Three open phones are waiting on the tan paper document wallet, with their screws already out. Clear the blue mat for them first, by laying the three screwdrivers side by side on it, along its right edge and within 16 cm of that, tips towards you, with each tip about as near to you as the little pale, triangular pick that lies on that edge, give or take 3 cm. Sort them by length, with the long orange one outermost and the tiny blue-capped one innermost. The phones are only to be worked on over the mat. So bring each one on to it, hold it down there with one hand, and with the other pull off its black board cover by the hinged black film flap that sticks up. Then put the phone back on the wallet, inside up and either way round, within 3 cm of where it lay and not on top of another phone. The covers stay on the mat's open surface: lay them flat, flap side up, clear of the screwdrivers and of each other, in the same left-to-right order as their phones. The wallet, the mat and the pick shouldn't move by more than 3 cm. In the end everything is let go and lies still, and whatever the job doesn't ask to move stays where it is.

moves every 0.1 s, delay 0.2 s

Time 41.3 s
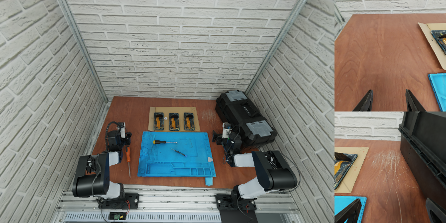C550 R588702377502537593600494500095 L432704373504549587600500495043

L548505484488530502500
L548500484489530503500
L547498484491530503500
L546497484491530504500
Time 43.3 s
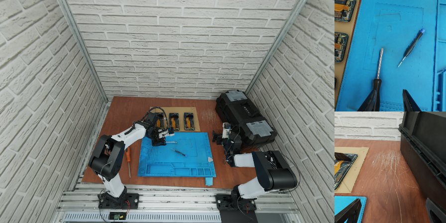C550 R588702377502537593600494500095 L497703357555583508512502401039

L517505482496519509500
L513507482497517509500
L511508483497516509500
L514507486498516509500
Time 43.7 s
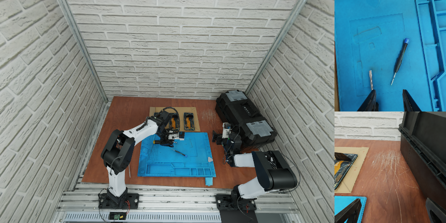C550 R588702377502537593600494500095 L508704353549587496487502401039

L511506488497512507500
L506508488497510507500
L503509489497509506500
L504510490497509506500
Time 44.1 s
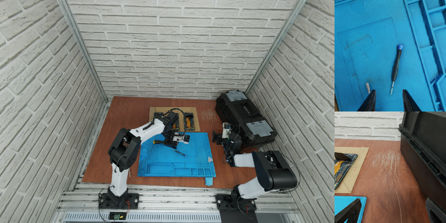C550 R588702377502537593600494500095 L513705351543590491474503404039

L505509490497509505500
L504508490497508505500
L503508491498508505500
L504508491498508505500
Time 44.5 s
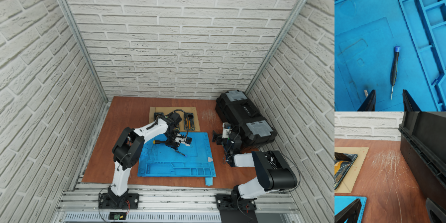C550 R588702377502537593600494500095 L516707350539591488466502406039

L503507491497506505500
L500505492497504504500
L497504493497503503500
L496503494497502503500
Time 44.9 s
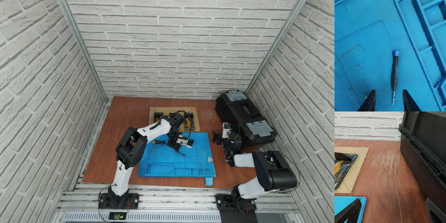C550 R588702377502537593600494500095 L518708350536592487461502408039

L496503493496502503500
L496503494496501503500
L497503494497501502500
L498502496
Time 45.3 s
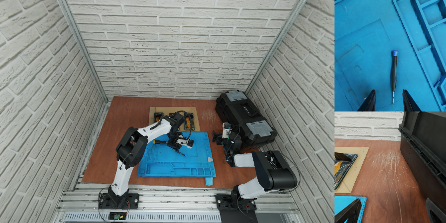C550 R588702377502537593600494500095 L518708349535592486459501409039

L499501497
L500501498
hold
hold
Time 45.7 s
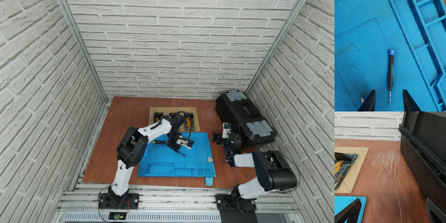C550 R588702377502537593600494500095 L517709348534593484459499409039

hold
L502508498500501500500
L502515496499502500500
L503523495499503500500
L502527494499504500500
L502527496500503499500
L502525498
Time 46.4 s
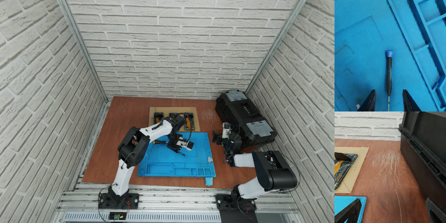C550 R588702377502537593600494500095 L517713347532593482457497410039

L502524500
L503524501
L503518502
L502515501
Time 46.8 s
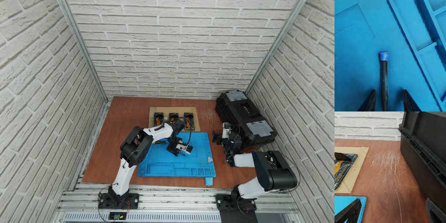C550 R588702377502537593600494500095 L517720346531593481455497411039

L502515500
L502515500
L502515500
L502515500
L502515500
L502515500
L502515500500500499461
L502515500500500499461
L499515496498500500483
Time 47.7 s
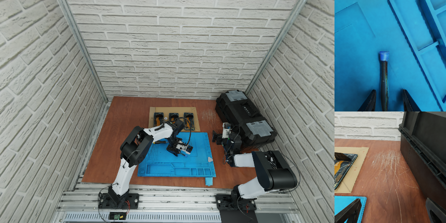C550 R588702377502537593600494500095 L517720347532593482455498411028

L497514494498500502492
L496514493497500502492
L497514494498500502492
L497514494498500502492
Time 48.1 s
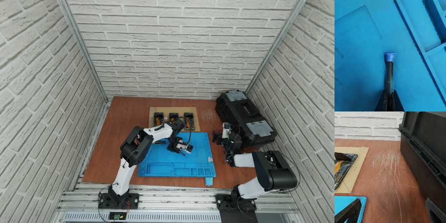C550 R588702377502537593600494500095 L518720348534593483455500410009

L497514494498500502492
L497496494498500502492
L497477494498500502492
L498460495
L500444498
L500451500
L497464498
L494476495
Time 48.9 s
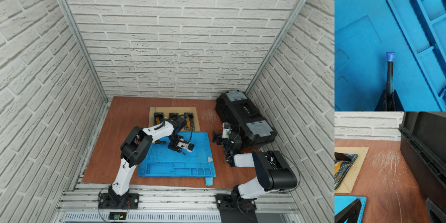C550 R588702377502537593600494500095 L519714348532593481455498411009

L496479497
L498479500
L500480502502500498492
L501485503502500498492
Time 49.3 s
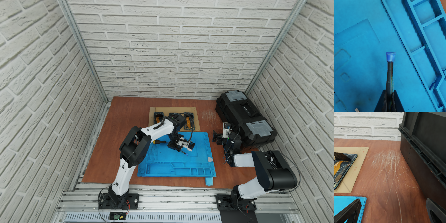C550 R588702377502537593600494500095 L518711346531593479455495411009

L501492503
hold
L499502500
L500502501
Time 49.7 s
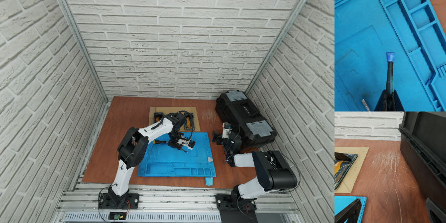C550 R588702377502537593600494500095 L518706347532593481455498411009

L500502501
L501502500
L501502500
L501502500
L500502501
L501502501
L501502500
L505502501500492500492
L509502503500483500492
L511502504500476500492
L512501503500472500492
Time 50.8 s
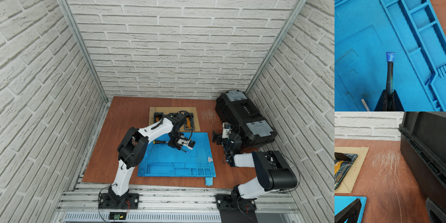C550 R588702377502537593600494500095 L518706347532593481455498411009

L513497504502470500492
L514494507503469500492
L514494509503468500492
L514496510503468500492
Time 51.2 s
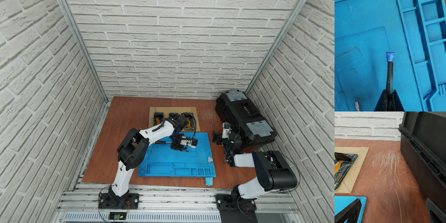C550 R588702377502537593600494500095 L522708346535593488479495402009

L512497510503467500492
L512497510503467500492
L512495510503467500492
L512494511503467499492
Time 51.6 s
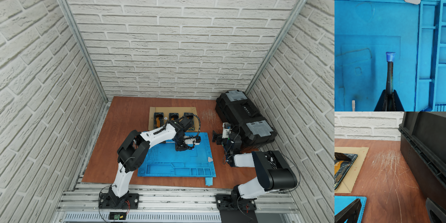C550 R588702377502537593600494500095 L526708347535594498506496400009

L512494511504467499492
L512494512504466499492
L513494513504466499492
L514494514504466499492
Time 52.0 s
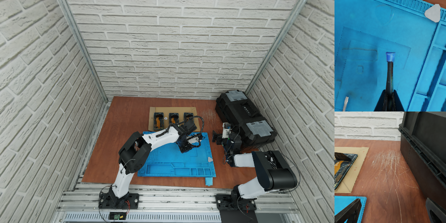C550 R588702377502537593600494500095 L530708347533594508534496406009

L514496515504466499492
L512503514504466500492
L509510512502466502492
L508513511502466503492
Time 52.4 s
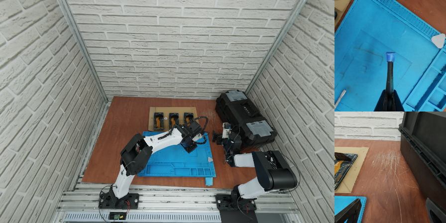C550 R588702377502537593600494500095 L535704349531593519559497419009

L507513511502466503492
L506513510502466503492
L503514510502466503492
L501516509502466503492
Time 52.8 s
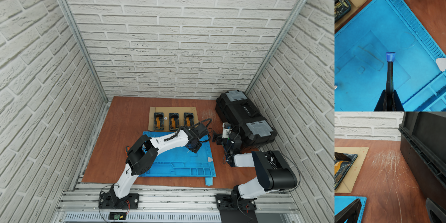C550 R588702377502537593600494500095 L540706350524593526579497439009

L497519508502466504492
L496520507503466504492
L494521506503466504492
L493520506503466504492
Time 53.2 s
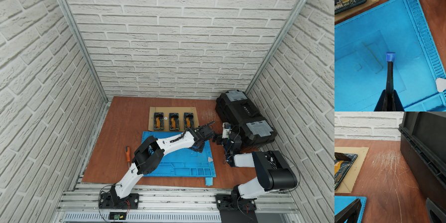C550 R588702377502537593600494500095 L543708351515594531593497464009

L491520506503474504492
L491520506504481504492
L490519505504487505492
L492519505504491505492
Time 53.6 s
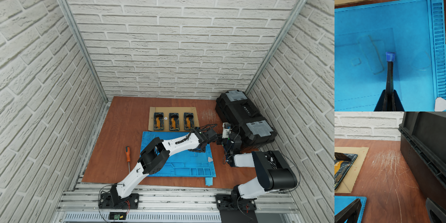C550 R588702377502537593600494500095 L544712352506594533599497489009

L493521504503493505492
L493521504503494505492
L494520504504494504492
L494518504504495504492
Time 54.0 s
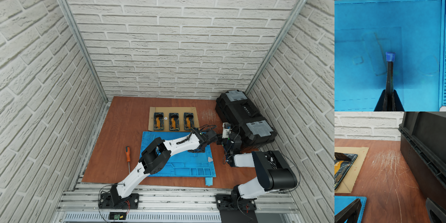C550 R588702377502537593600494500095 L543715352503594533600498497009

L494516504504496504492
L494515504504497505492
L493515504504497505492
L493515504504497505492
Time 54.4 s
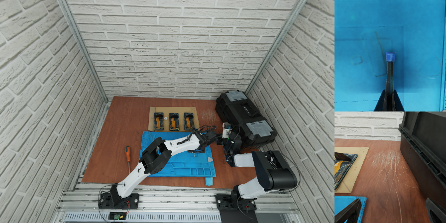C550 R588702377502537593600494500095 L543716352503594533600497499009

L493515503504498505492
L494513503503498505492
L496508502502499503492
L498501502
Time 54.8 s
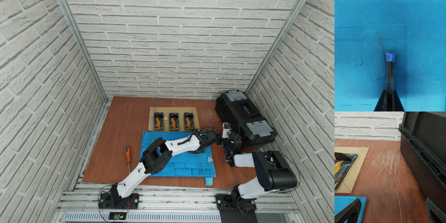C550 R588702377502537593600494500095 L542719352500594535600499500009

L499498502
L499499501
L499498501
L499498501
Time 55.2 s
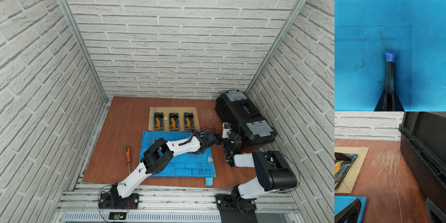C550 R588702377502537593600494500095 L541720352498593537600502501009

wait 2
L501498499
L501498499
L501498499
L500498500
L500503499
L499507498
L499509498
L499511498
L500511498
L499511498
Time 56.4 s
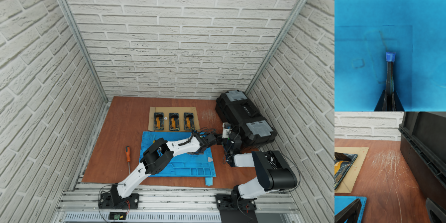C550 R588702377502537593600494500095 L541720352499593538600501501009

L499511498
L499511498
L500511498498500501516
L499511498498500501516
L500510498498500501513
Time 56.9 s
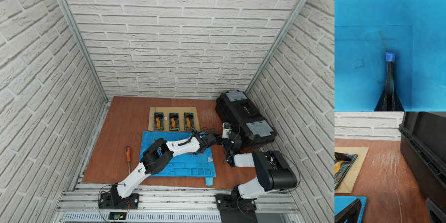C550 R588702377502537593600494500095 L541720352499593538600501501009

L505510499
L506511498498501498500
L506511498498501498500
L506511498498501498500
L506511498498500498500
R487500498497494500460 L506496498498500498500
R474501497494489500460 L506481498498501498500
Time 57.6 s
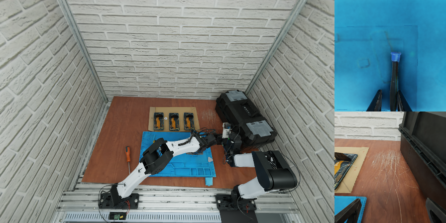C550 R588702377502537593600494500095 L539720352496592538600504501023

R469499497493487500468 L506474499498500498500
R463496498493483499489 L496464498499499498500
R461496498492482499494 L485461496500498499500
R462498496492482499500 L478460493501498500500
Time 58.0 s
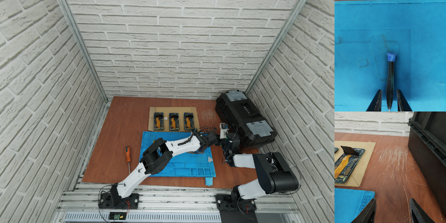C550 R584704376497542591600495506050 L541718353498592538600502501023

R461500495491482498500 L468462494503497498525
R462500494491482498500 L461469496504496497525
R461499494491481498500 L454478498505495498514
R461498494492481497500 L457481503507494497500
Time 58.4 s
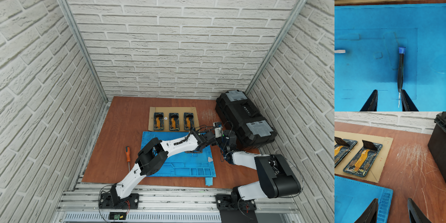C550 R572704376482550585597495524045 L534710349496593537600504501040

R461498493492481497500 L461483505508495496500
R460499493491481497500 L462483504509495496500
R461500492491481496500 L462482504509496495500
R461503492490481495500 L462482504509496496500
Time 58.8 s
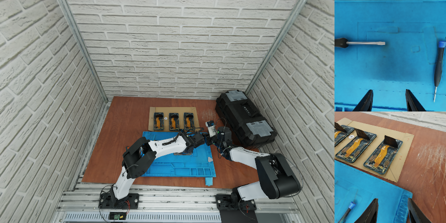C550 R561703375469557576591495540045 L517710346492592538600506506047

R462507490490481495500 L461483505509496496500
R462507490490481495500 L462484505509497497500
R463506489490481494500 L460486504509497497500
R463505490490481494500 L460486503509498498500
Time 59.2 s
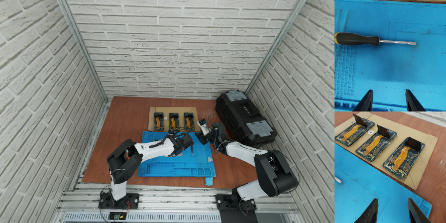C550 R549702374459563566583495556045 L503708345491590542599504511047

R463504489491481494500 L460486503509498498500
R464505488491481494500 L460486503508498498500
R464506487491481493500 L460487503508497499500
R464506488491481493500 L459488503508497499500
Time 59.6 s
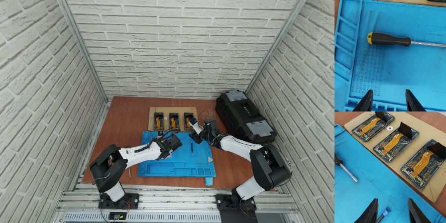C550 R538703373453570554572495569045 L488708343490589545599503515047

R464505488491481492500 L459489502508498500500
R465506487491481492500 L458490501508498500500
R466506486492480492500 L459490502508499500500
R467506485492480492500 L459490502507499500500
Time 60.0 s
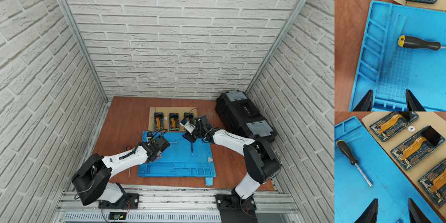C550 R526703372450576541559495580045 L474707341488587549598502519047

R468506484492481491500 L459490501507499501500
R467506484492481491500 L460492500507499501500
R467506484492481491500 L461494499506500500500
R469507483492481490500 L461495499505501500500
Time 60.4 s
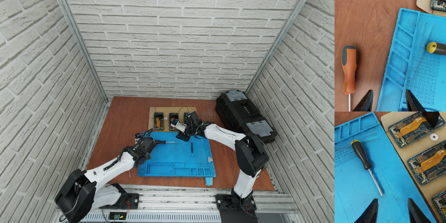C550 R515703371450582529544495590045 L459706340485584552597502524047

R469509483492480490500 L467502500505502500500
R471510482492480489500 L475507501505503500500
R475510482492482490500 L483510502504504500500
R485510483493486492500 L491504506505505499500
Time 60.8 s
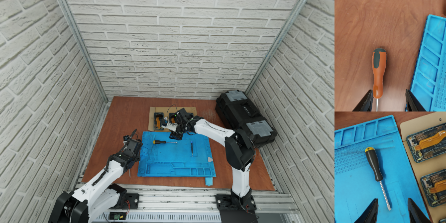C550 R503703370453586518528494596045 L444708337481582554595502530047

R490512483494488492500 L499496510506505498500
R492513485494489493500 L505491511506505497500
R490513488495490493500 L506490510505504497500
R491512489495491494500 L505491508505502498500
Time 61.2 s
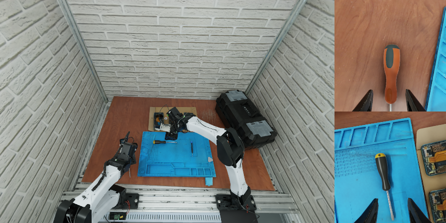C550 R497705368457590510515496599045 L439712336480582554596504529047

R494511489496492494500 L504491508504502498500
R495510490496493495500 L504491508505501498500
R495510490497493495500 L504492507504501498500
R494511491497493495500 L503493506503501498500
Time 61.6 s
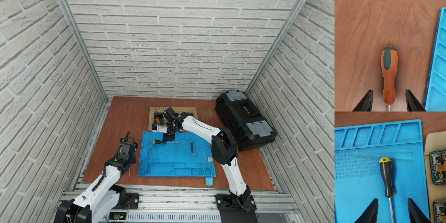C550 R493707367460591506508497600045 L439711337482581556596503527047

R496510491497494495500 L502495504
R499508492497496496500 L501496503
R501507492497497497500 L501497502
R502506493497498497500 L500497502
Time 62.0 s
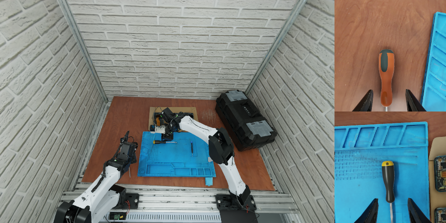C550 R491708366462592504503497600045 L440711338484580558596501526047

R501505494497498497500 L500498501
R501505494497498497500
R501505494498498498500
R501504495
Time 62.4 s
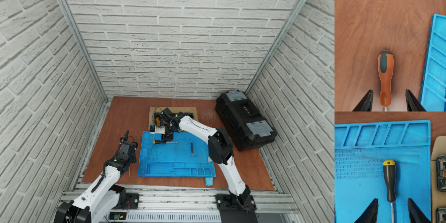C550 R491708366463593503502498600045 L440710338484580558597500526047

R501503497
R501502498
R501502499
R501502499
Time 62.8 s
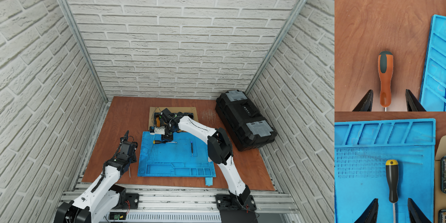C550 R491709365464593501501499600045 L440710338484580558597500526047

R500502499
R500502499
hold
hold
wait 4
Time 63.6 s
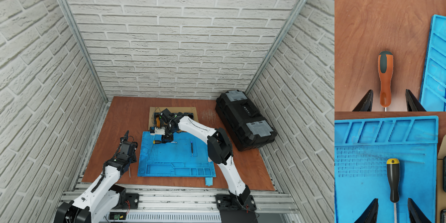C550 R492710364465594501501499600045 L440710338484580558597500526047

R497507501500499501500 L496508501
R496514501499498501500 L492516501
R495521501499496501500 L493523501
R494524500499495501500 L497529498498502501500
R495522500500496501500 L502528499499503500500
R495519500 L502525500
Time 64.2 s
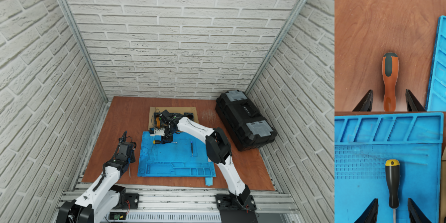C550 R491714364465594500499500600045 L438713339483579558596500528047

R495518500 L502524501
R495519501 L501524501
R496513502 L501517501
R497508502 L501510501
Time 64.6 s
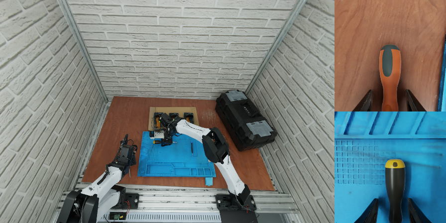C550 R491721364465594499497500600045 L438720338484580557596501527047

R500500500500500500500 L500500500500500500500
L500500500
L500498498
hold
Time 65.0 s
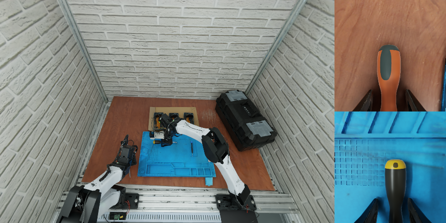C550 R491722364465594499497500600045 L438721339484580558596500527047

L499502497
L499502497
L500502498
L500502498
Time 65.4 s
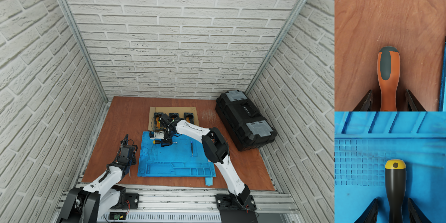C550 R491722364465594499497500600045 L438721339484579559596500527047

hold
hold
hold
hold
